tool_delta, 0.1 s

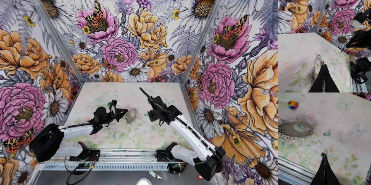R 92 668 369, -20 86 47, 92 -1 40, 2. L -100 691 409, 87 15 47, 49 -39 -78, 2. Camera 875, 0 76 65, 100 0 0

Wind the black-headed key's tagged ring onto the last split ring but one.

R457514513502480499498 L490489496497488501498
